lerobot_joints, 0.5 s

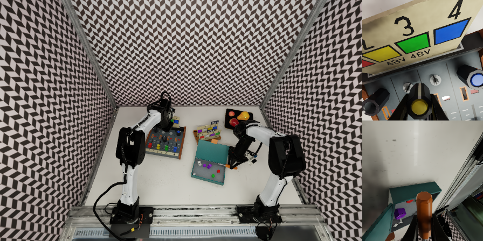R joints 8 106 71 -82 -26 90, 217 -199 84, -47 36 -81, -88 -11 46, 15. L joints -17 122 102 -52 -1 11, 464 160 89, 29 -9 -95, -47 -88 -6, 27. Camera -123 71 879, 64 0 -77, -1 -100 0
{"right_j1.pos": 7.7, "right_j2.pos": 105.7, "right_j3.pos": 71.3, "right_j4.pos": -81.6, "right_j5.pos": -26.2, "right_j6.pos": 90.0, "right_grip.pos": 17, "left_j1.pos": -17.1, "left_j2.pos": 121.7, "left_j3.pos": 102.1, "left_j4.pos": -51.9, "left_j5.pos": -0.7, "left_j6.pos": 11.3, "left_grip.pos": 29}

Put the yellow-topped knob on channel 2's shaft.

{"right_j1.pos": 7.7, "right_j2.pos": 105.7, "right_j3.pos": 71.3, "right_j4.pos": -81.6, "right_j5.pos": -26.2, "right_j6.pos": 90.0, "right_grip.pos": 0, "left_j1.pos": -8.7, "left_j2.pos": 123.8, "left_j3.pos": 103.6, "left_j4.pos": -54.1, "left_j5.pos": 13.1, "left_j6.pos": 43.3, "left_grip.pos": 0}
